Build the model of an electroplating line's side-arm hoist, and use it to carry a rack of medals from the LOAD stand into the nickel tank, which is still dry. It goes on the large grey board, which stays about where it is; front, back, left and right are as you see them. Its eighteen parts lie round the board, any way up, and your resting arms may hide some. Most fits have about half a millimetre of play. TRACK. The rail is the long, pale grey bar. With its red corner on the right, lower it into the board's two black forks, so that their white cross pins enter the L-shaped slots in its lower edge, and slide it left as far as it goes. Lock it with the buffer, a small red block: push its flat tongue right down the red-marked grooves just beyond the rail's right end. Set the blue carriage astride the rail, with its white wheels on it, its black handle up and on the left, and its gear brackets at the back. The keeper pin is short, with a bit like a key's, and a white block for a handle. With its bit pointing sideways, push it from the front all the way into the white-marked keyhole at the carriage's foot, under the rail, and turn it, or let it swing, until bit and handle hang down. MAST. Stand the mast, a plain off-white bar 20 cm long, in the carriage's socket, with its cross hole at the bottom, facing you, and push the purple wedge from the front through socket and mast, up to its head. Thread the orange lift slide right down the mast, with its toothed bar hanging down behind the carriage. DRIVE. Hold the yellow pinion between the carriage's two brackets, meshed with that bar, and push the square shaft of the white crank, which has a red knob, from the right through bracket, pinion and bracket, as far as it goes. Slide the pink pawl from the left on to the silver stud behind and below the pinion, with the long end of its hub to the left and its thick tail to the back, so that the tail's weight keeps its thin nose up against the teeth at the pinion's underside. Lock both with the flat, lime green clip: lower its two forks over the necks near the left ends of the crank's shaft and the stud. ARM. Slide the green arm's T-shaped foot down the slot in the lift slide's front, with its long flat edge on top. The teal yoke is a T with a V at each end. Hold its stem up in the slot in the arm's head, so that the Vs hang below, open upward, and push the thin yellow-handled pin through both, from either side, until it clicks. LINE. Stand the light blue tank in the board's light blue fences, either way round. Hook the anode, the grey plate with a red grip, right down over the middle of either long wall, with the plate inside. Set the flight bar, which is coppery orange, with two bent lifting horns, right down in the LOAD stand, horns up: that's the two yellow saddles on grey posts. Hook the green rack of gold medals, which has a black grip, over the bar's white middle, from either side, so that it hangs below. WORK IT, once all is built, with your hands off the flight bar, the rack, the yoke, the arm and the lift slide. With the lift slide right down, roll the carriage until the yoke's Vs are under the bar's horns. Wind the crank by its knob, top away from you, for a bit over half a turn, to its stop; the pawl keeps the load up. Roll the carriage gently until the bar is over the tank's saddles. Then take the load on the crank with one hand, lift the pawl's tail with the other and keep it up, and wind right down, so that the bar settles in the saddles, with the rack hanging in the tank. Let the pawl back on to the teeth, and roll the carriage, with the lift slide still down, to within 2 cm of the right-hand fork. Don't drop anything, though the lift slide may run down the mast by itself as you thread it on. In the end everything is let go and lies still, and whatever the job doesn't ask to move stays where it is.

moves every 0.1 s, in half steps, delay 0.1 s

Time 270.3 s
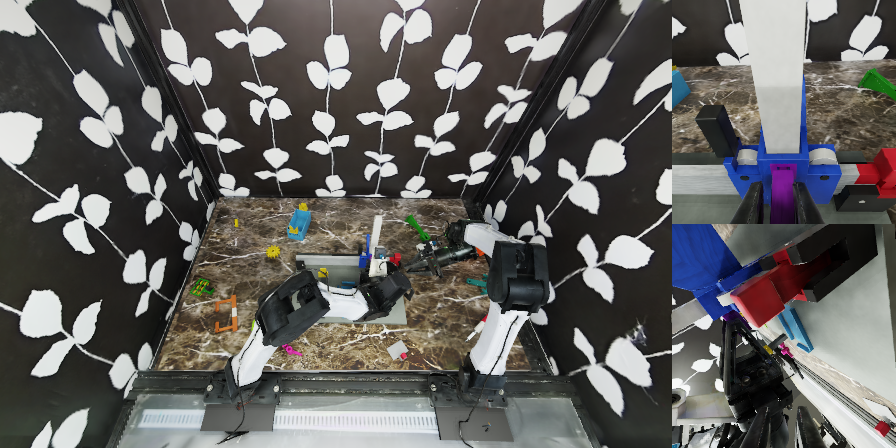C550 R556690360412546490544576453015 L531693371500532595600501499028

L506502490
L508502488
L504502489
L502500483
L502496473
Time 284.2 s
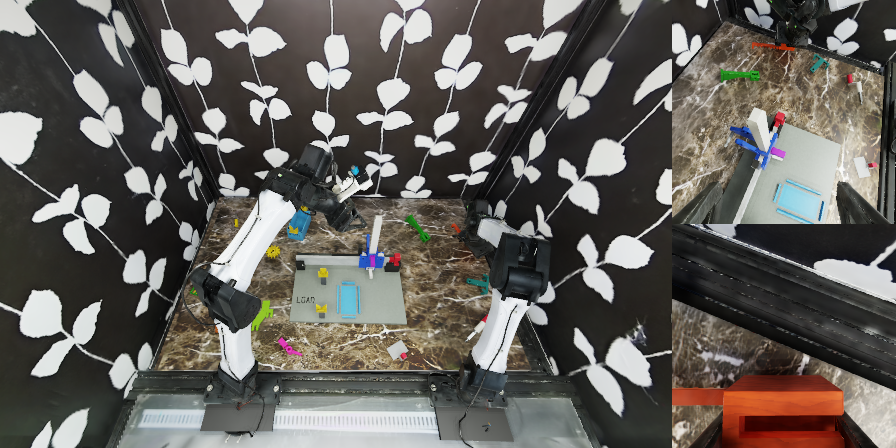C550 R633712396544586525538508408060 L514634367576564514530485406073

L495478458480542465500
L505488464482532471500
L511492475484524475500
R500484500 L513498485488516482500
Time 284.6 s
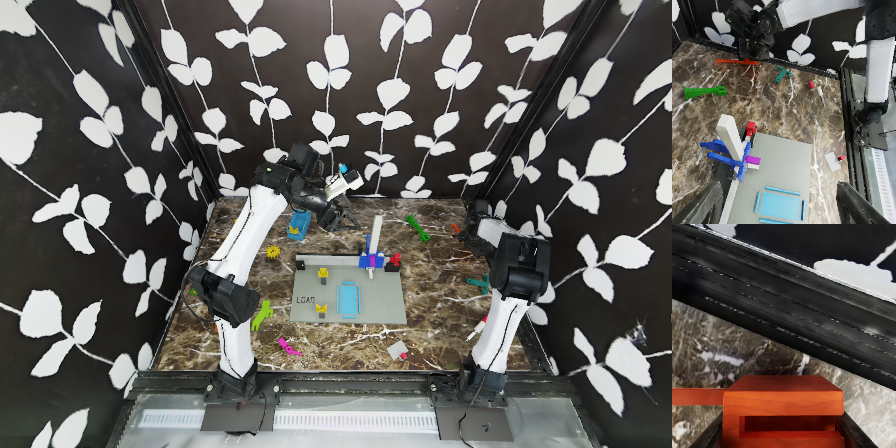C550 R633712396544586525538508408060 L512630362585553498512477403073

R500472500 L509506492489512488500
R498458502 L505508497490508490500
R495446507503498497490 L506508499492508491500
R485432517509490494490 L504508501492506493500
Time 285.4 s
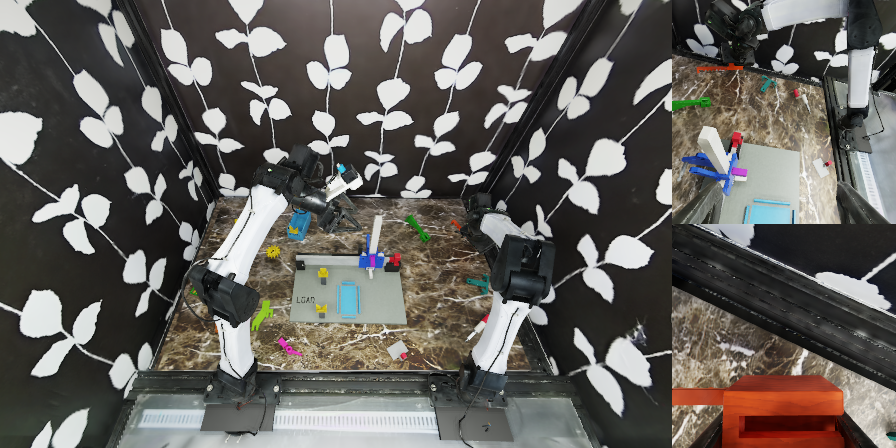C550 R631702396543586528545506411060 L513629360588547491505473404073

R423380543523450483490 L501508504
R448414534519464486490
R472446522514480491490
R491476514509490496490
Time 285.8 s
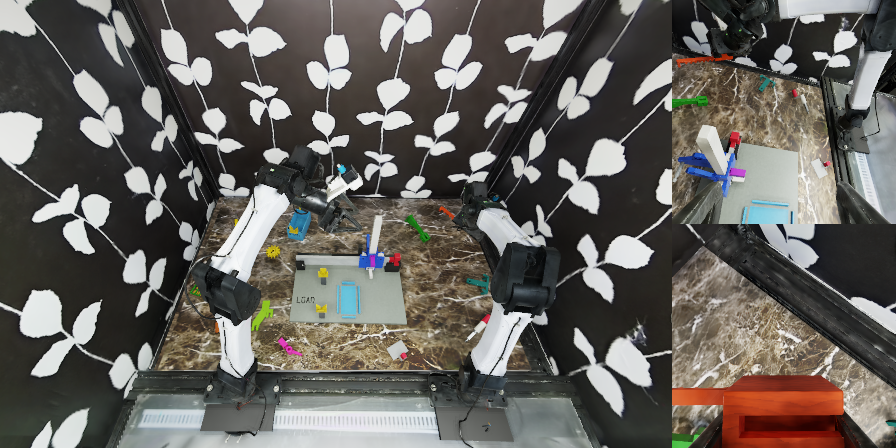C550 R621687401541581543564508423060 L514630360588547490504471404073

R494488511508496498490
R496488511510496498490
R494488511510498498490
R498488509508498500490
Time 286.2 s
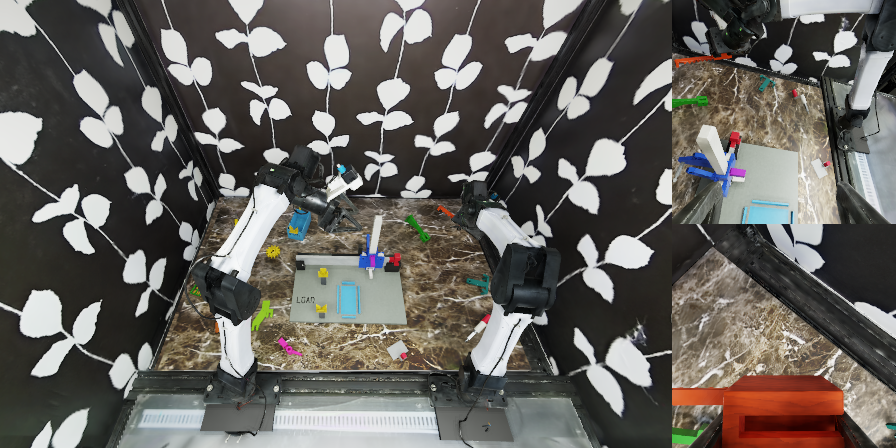C550 R620687402541580544566508425060 L514630360588547490504471404073

R500482508508500500490
R499484506508500500490
R499486504
R500494502
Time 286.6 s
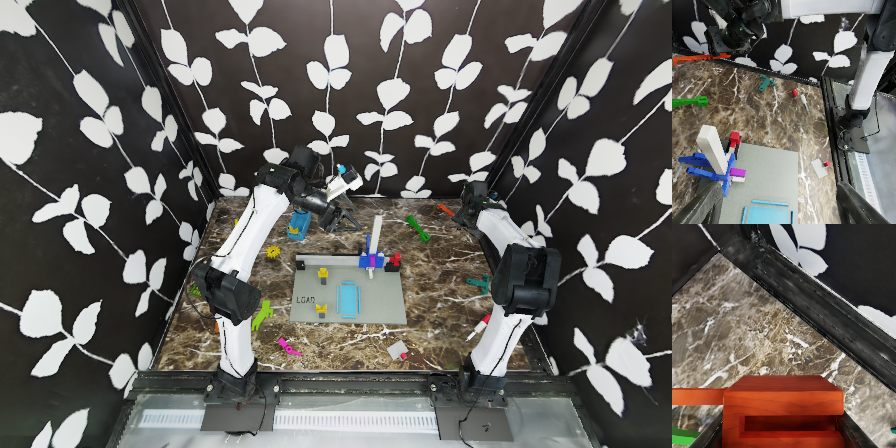C550 R620685403541579547566510425060 L514630360588547490504471404073

hold
R500504498
R500506498
R500506498
R500504498
R500504498
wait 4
R477474505503486493490
R451444511508472488490
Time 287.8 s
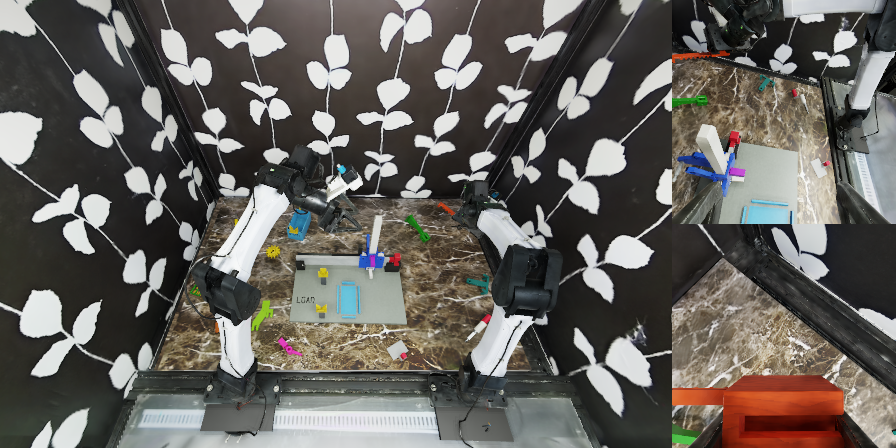C550 R620685403541578548566511426060 L514630360588547489504471405073

R429416513515460483490
R418392518520452479490
R420386517524452476490
R425390514523452475490
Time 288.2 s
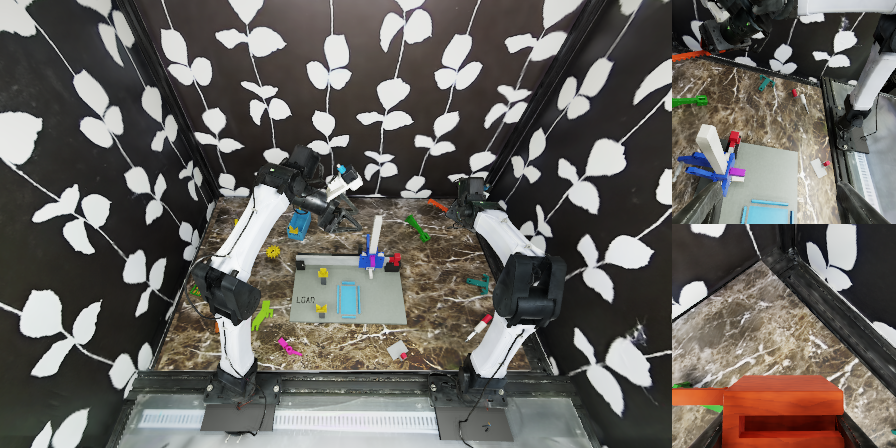C550 R610674404536573559579510440060 L514630360588547489504471405073

R426400508521454473490
R425404504521454473490
R424400498523454473490
R423398494525454472490
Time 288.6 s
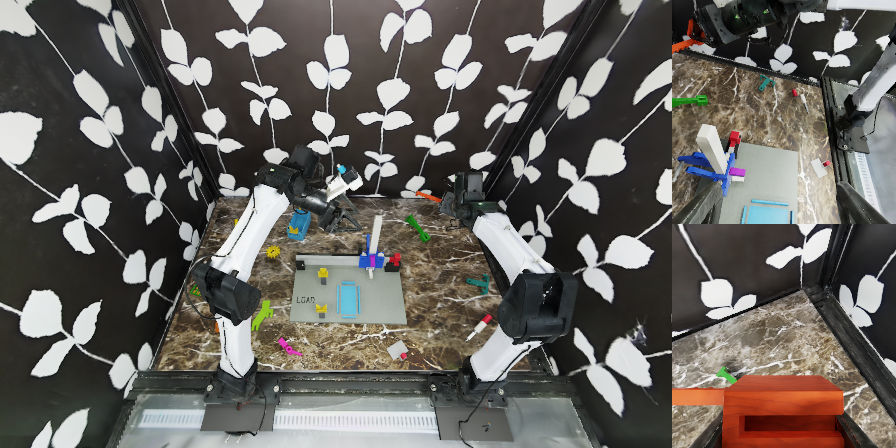C550 R598659404528563573592504460060 L514630360588547490504471404073

R424394490528456469490
R423392486530456469490
R424394482530458469490
R427392477532460470490
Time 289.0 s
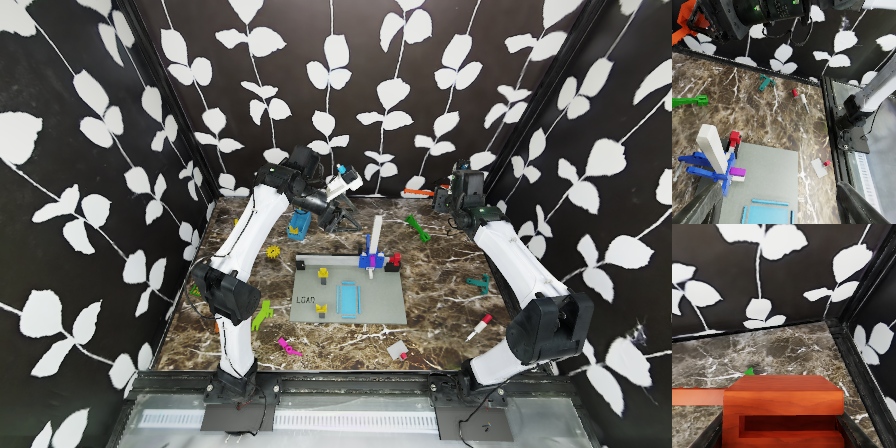C550 R586645400518551584598495482060 L514630360588547490504471404073

R429392472534462470490
R429394466534462470490
R430394462536462468490
R431394458538464467490
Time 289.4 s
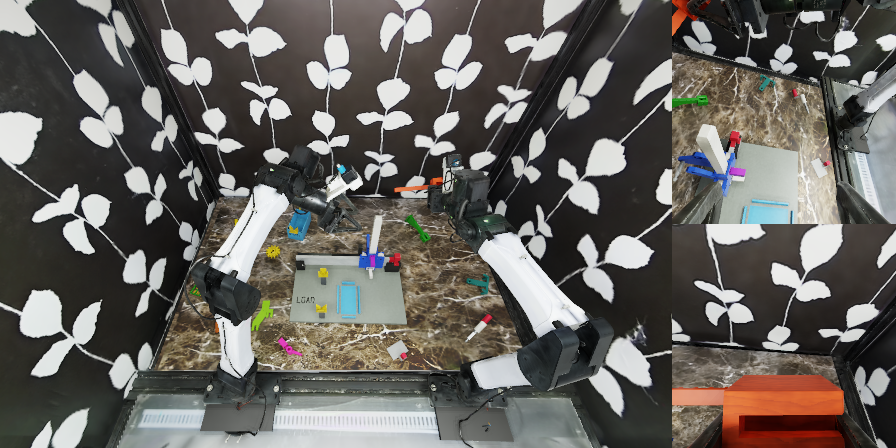C550 R575631394507536593598482500060 L514630360588547490504471404073

R434396451538464467490
R437398446540466467490
R440400439542468466490
R439402435544468466490
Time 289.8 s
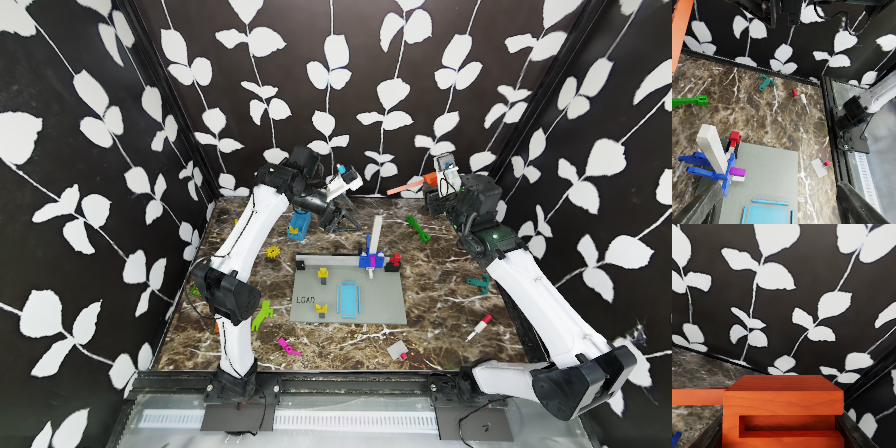C550 R565617385494521598593466513060 L514630360588547490504471404073

R440406429546468466490
R441408427547470463490
R442418422549470461490
R442424420551470460490
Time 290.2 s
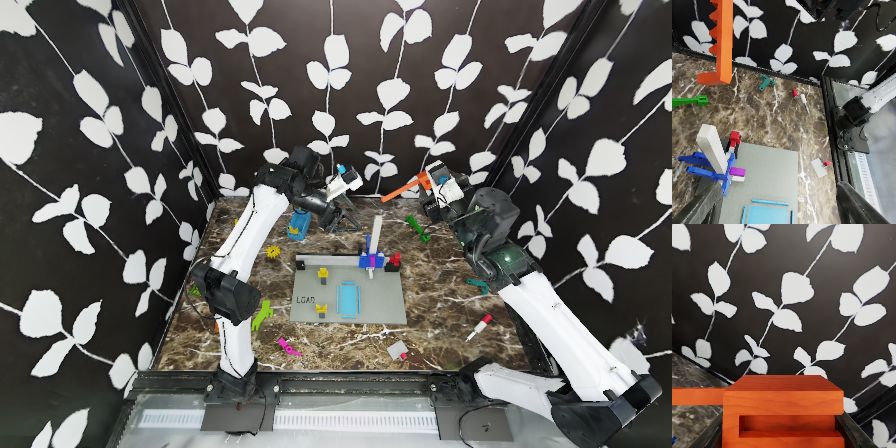C550 R556606373480504598583447520060 L514630360588547490504471404073

R440446423550472456490
R436460424548474455490
R432492441541476454490
R431514456535478454490
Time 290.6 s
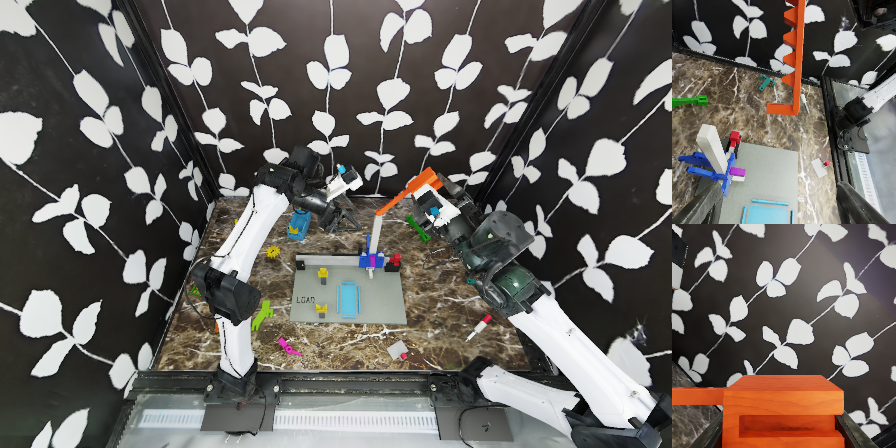C550 R547601360464491593566427519060 L514630360588547490504471404073

R436546479525482456490
R435564494516484460490
R442576504509486465490
R445580512503488469490
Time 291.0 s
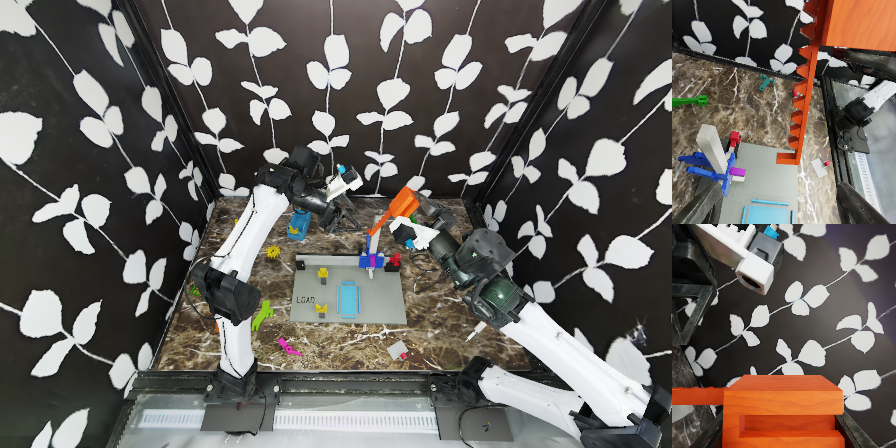C550 R537612356453495588545413519060 L514630360588547490504471404073

R451584519496490474490
R456588522493492477490
R463578520492494481490
R468568515493494485490
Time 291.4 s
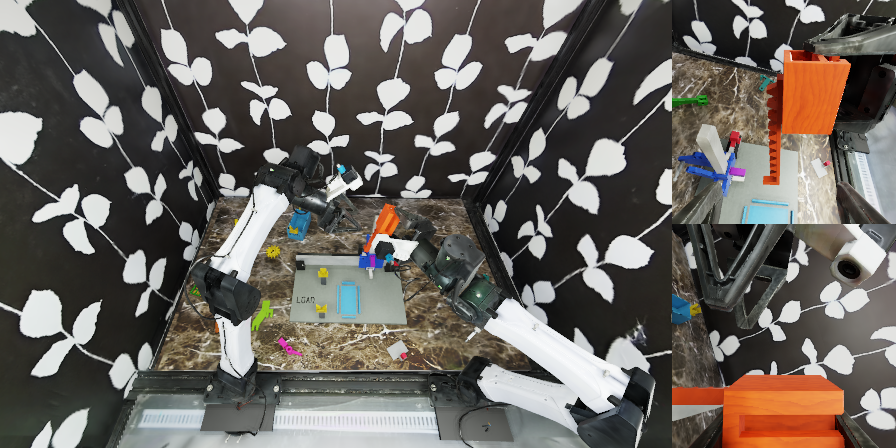C550 R532628359450508586530408526060 L514630360588547490504471404073

R474546512496494491490
R477532507499494494490
R481512506
R482500504
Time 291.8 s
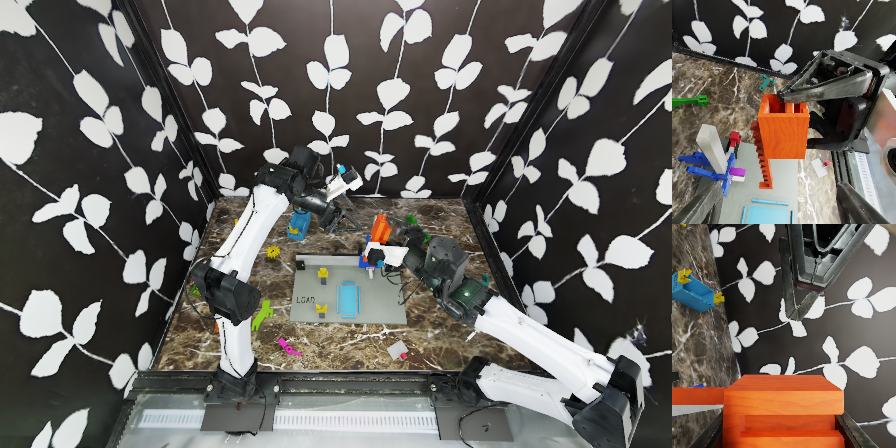C550 R530638360450516585523408531060 L514630360588547490504471404073

R484494503505496503490
R484492503505496503490
R484494503
R486494503
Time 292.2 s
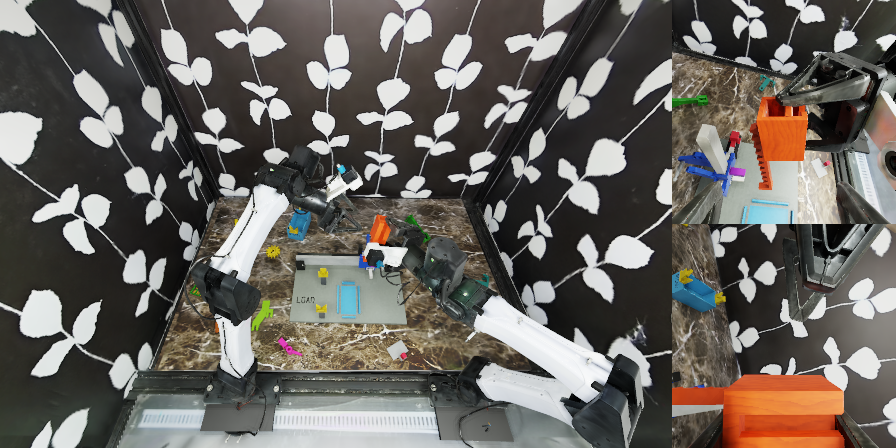C550 R529638360449516585522408531060 L514630360588547490504471404073

R488496503
R492494502
R496496501
hold
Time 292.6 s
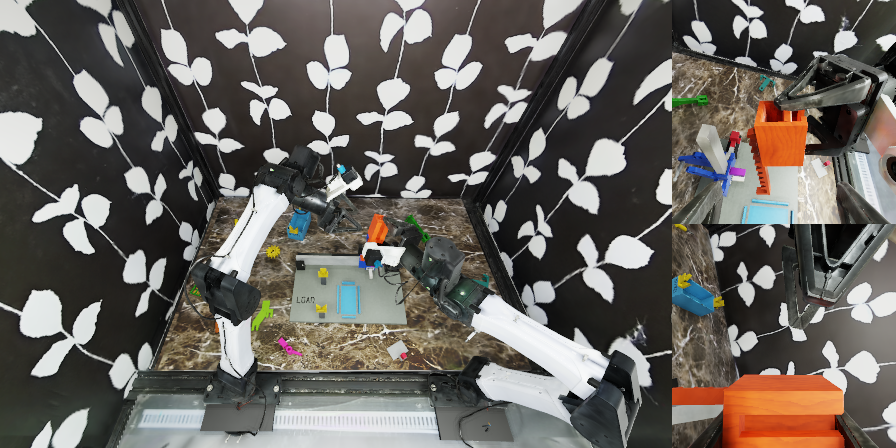C550 R528637360448514584523407530060 L514630360588547490504471404073

hold
hold
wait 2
L512506499
L522512497502502500500
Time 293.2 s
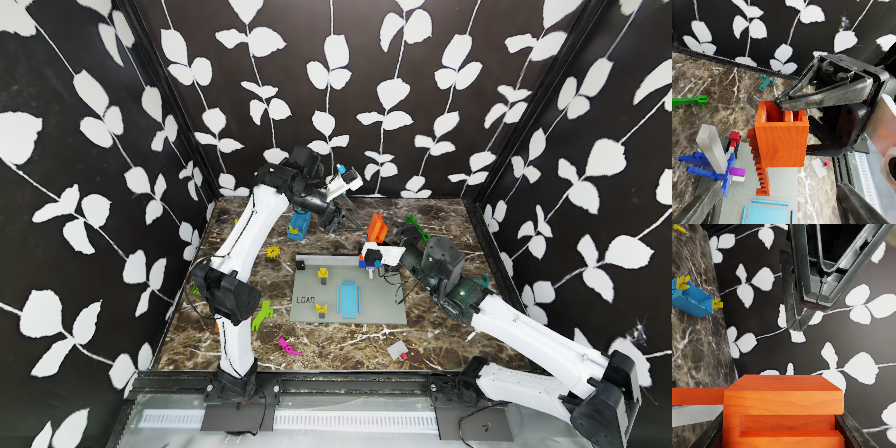C550 R527637360448514584523407529060 L514630360588547490504471404073

L534516497
L540512497
L538504496506502499500
L533500499508500498500
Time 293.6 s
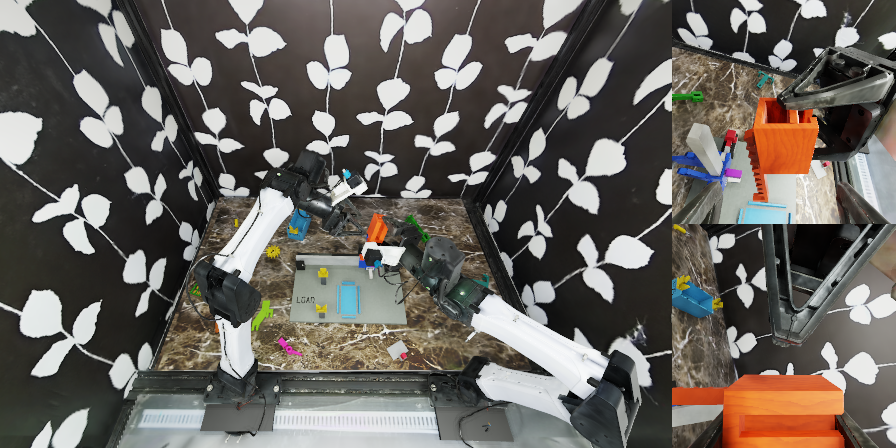C550 R527637360448514584523407529060 L517634360587548488504469405073

L527498502507500496500
L521500502505500497500
L523498501505500497500
L522498499506500499500
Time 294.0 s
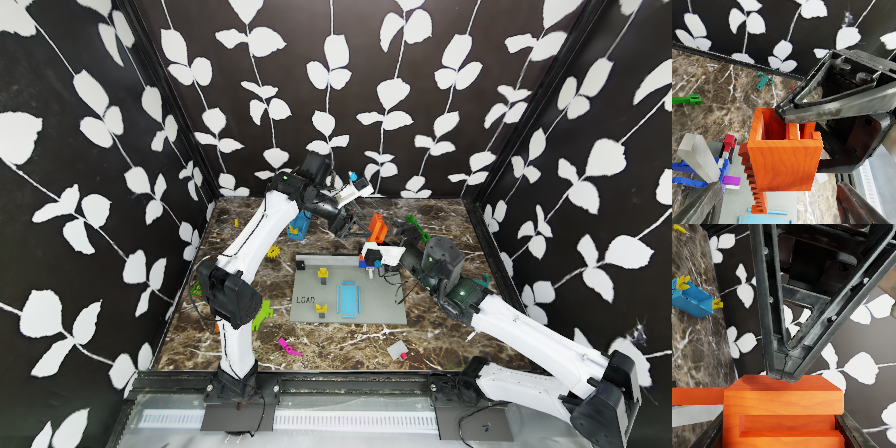C550 R527637360448514584523407529060 L520635360587548489504469405073

L518496498506500499500
L520498498506500499500
L520500500
L518498498505500497500
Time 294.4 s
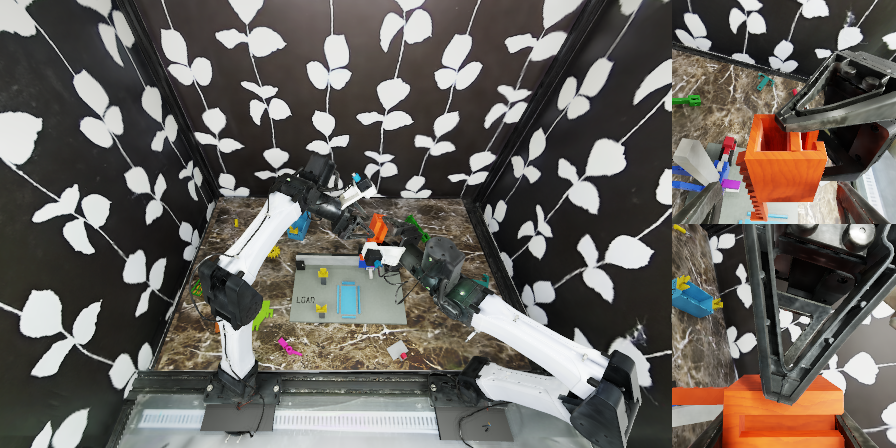C550 R527637360448514584523407529060 L522636359587548489505469405073

L514494499505502497500
L508492500505502497500
L508490500505502497500
L508490500505502497500
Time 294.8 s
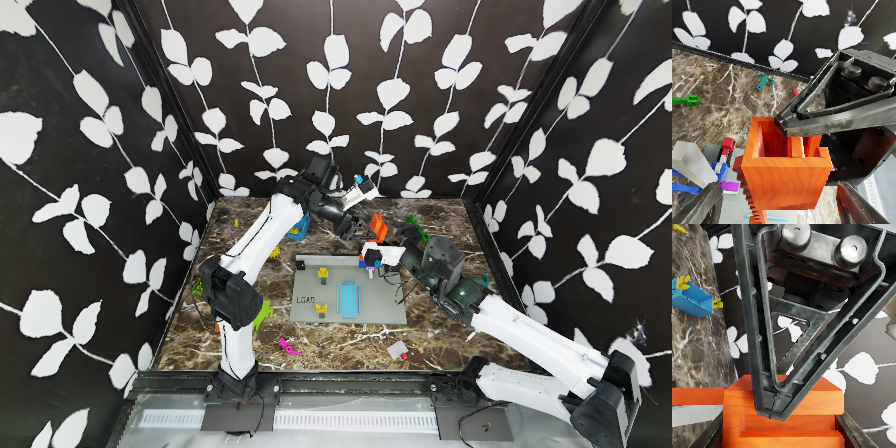C550 R527637360448514584523407529060 L523637359587548489505469405073

L508490500505502497500
L506490501505502497500
L506490501
L504492501
L502494502
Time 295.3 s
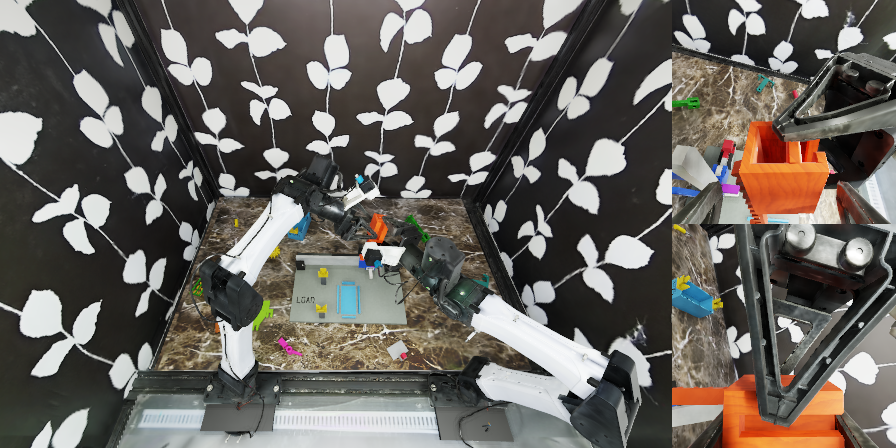C550 R527637360448514584523407530060 L524636359587548489504471405073

hold
hold
hold
hold
L500500500500500500460
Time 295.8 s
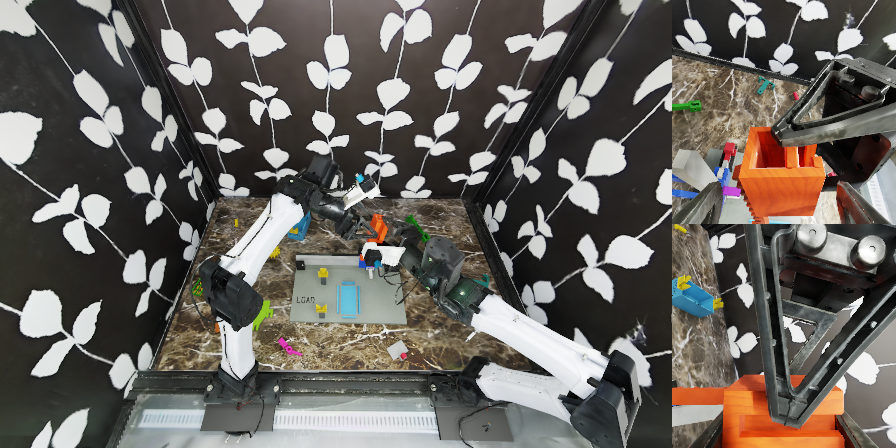C550 R527637360448514584523407530060 L524636359587547489504471404073

L500500500500500500460
L500500500500500500460
L500500500500500500460
L500500500500500500460
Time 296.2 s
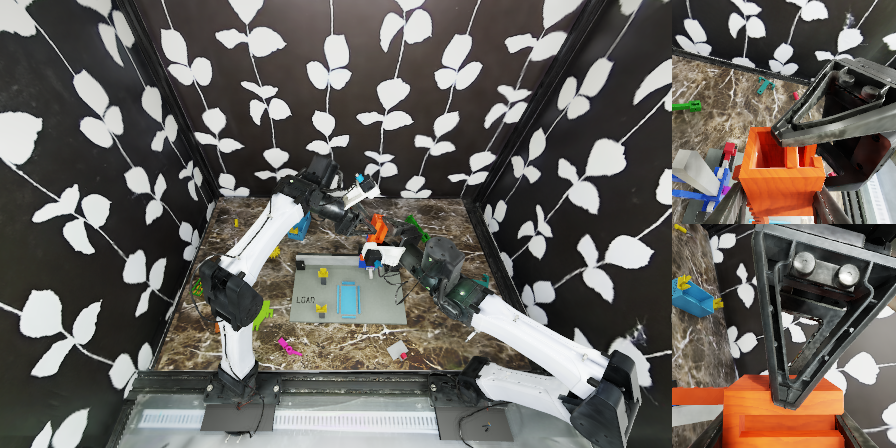C550 R527637360448514584523407530060 L524636359587547489504471404041

L500500500500500500460
hold
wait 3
R500500500500500500514
R500500500500500500510
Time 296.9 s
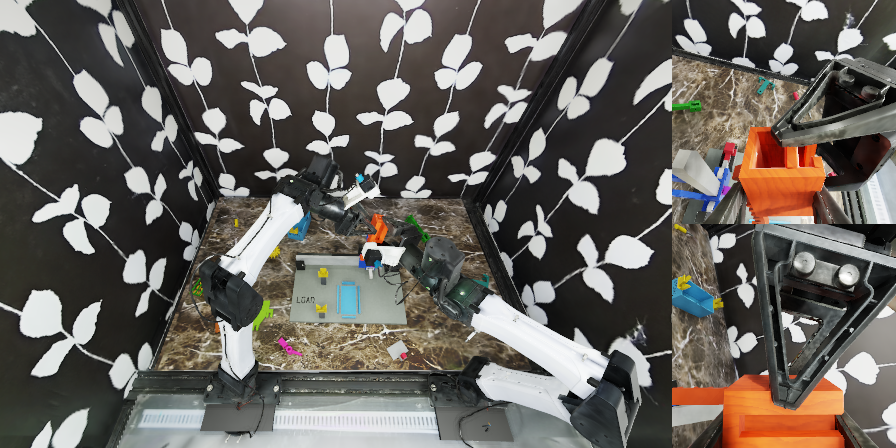C550 R527637360448514584523407530060 L524636359587547489504471404041

R500500500500500500509
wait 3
R505498493
R507498486
R512496481
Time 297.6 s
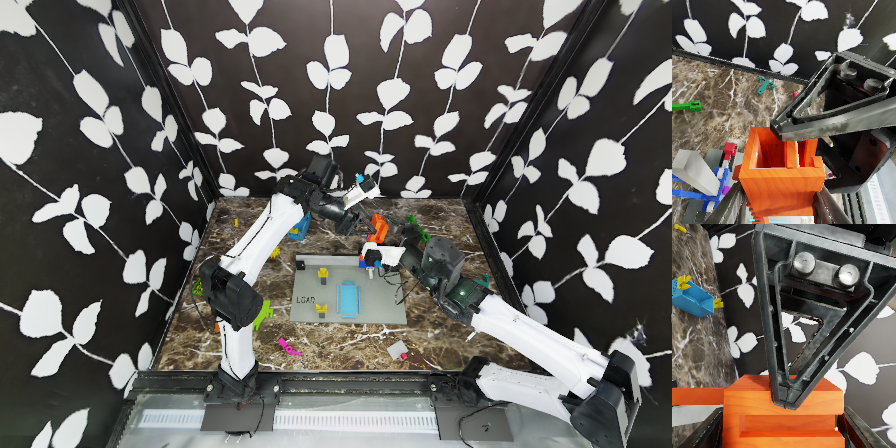C550 R528637360448514584523407530070 L524636359587547489504471404041

R515498476
R515500474
R513504473
R513506475
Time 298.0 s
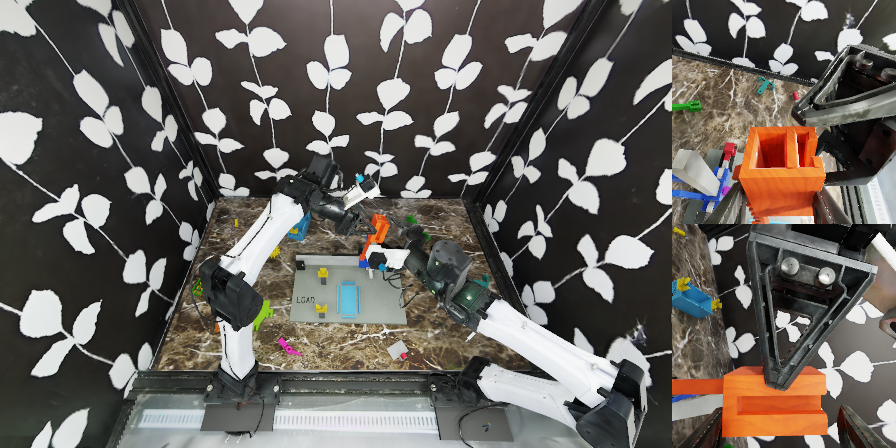C550 R529635357447513584524407529070 L524636359587547489504471404041

R515506476
R513508483
R511508485
R511508485
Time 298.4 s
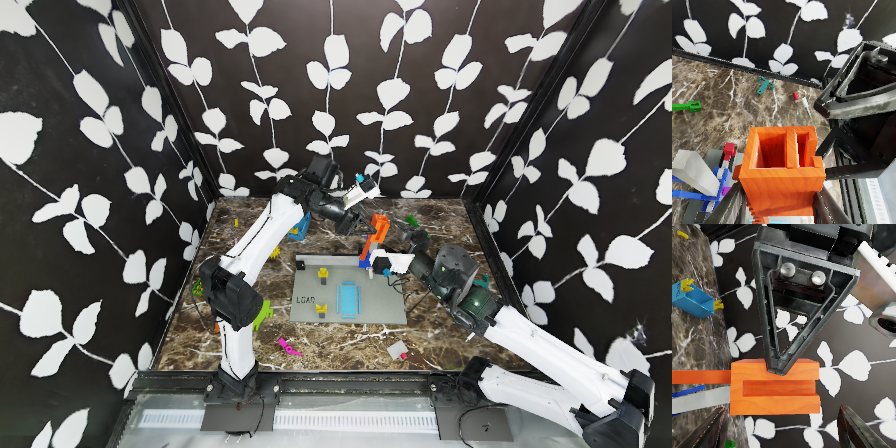C550 R531635354446512584523407529070 L524636359587547489504471404041

R513510483
R514508481
R513508483
R508508488
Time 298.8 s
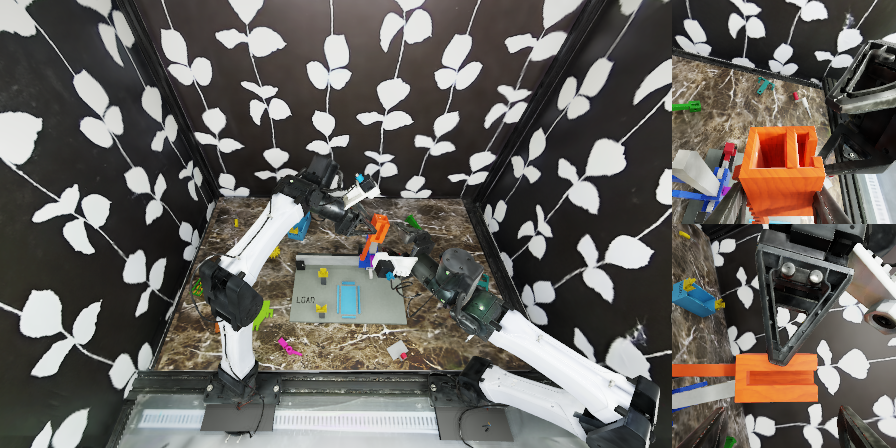C550 R532635352446512584523407529070 L524636359588547489504471404041

R505510493
R503510495
R503510497
R503508497
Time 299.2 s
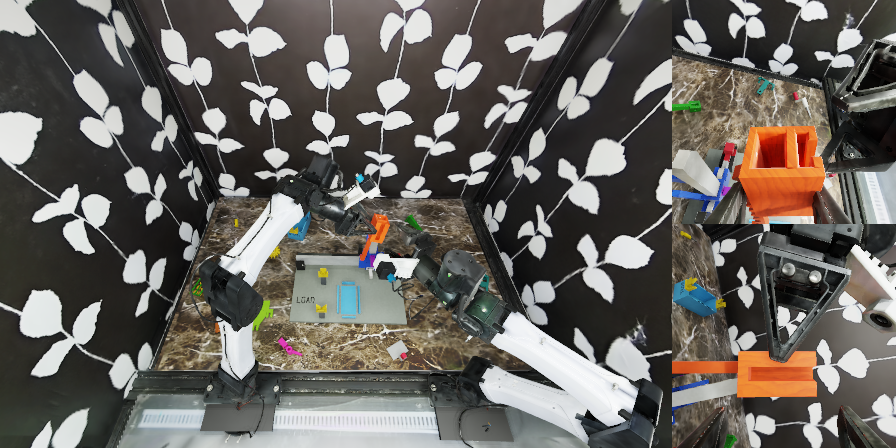C550 R533635351447513584523407529070 L524636359588547489504471404041

R503508497
R503506497
R503504497
hold
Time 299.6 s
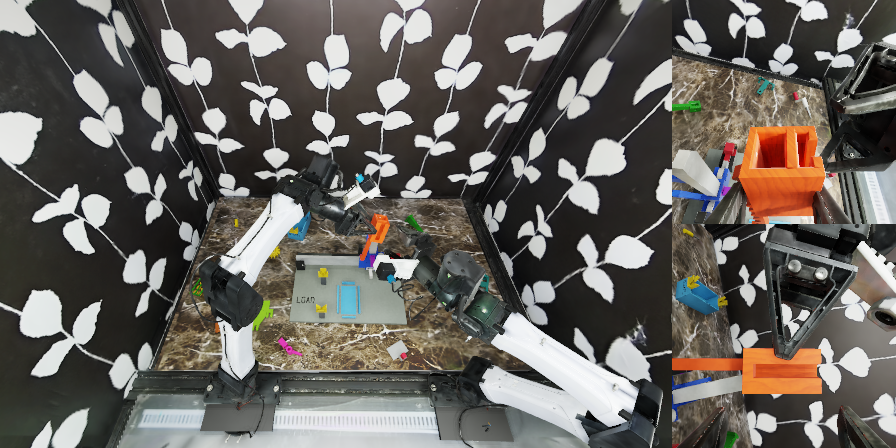C550 R533636351447514584522407529070 L524636359588547489504471404041

hold
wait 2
R505500497498502502500 L492496502
R513500493499504504500 L483492506
R524502499500510510500 L467482519503500497490
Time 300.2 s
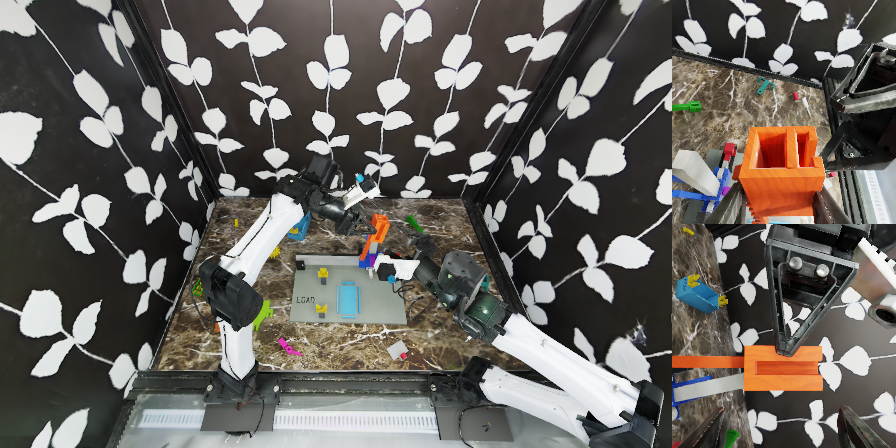C550 R534636351448514584523407530070 L524635359588547489504472404041

R532504507501516516500 L455480530505502493490
R540508522503522522500 L457492558507502486490
R544502533504526530500 L473510573508506480490
R537488531508522527500 L490520557504510483490
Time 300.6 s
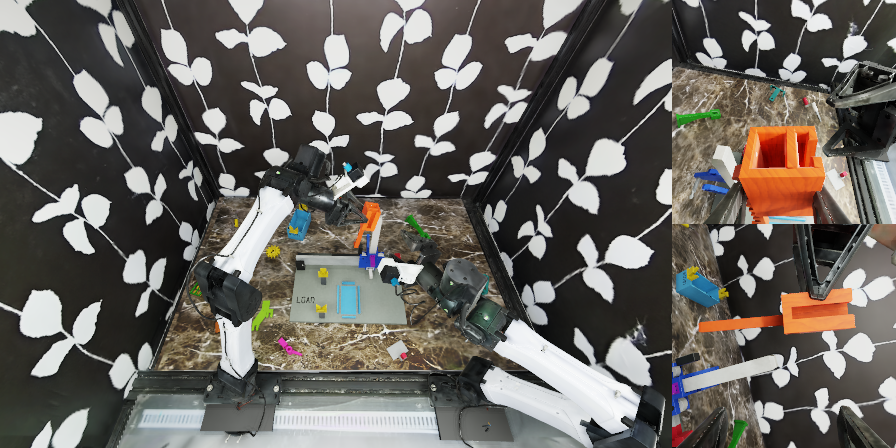C550 R538640351452514587529409530070 L518630366590544495505479402041

R544482531511524532500 L506522556509512477490
R548480535514526538500 L515514558517512474490
R561490538513530540500 L524510556519512473490
R563488537515530542500 L528522555515510476490
